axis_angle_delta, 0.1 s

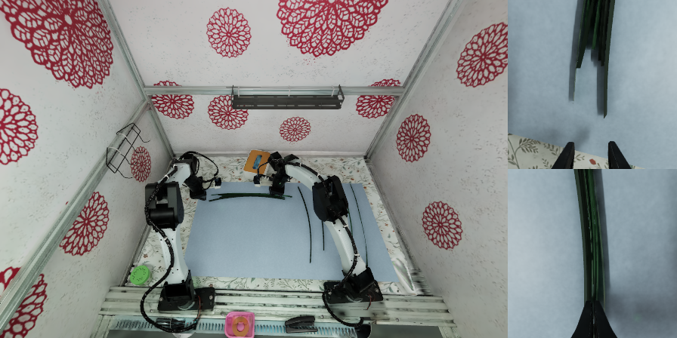R 438 -49 32, 3 25 -97, 98 -17 -1, 0. L 433 291 44, 9 -16 -98, -98 -19 -5, 31. Camera -155 46 901, 66 -1 -75, -4 -100 -2

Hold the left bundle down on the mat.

right position: -0.1 0.0 -0.7; rotation: -0.61 0.55 -0.57 0.9
left gripper: 2.9
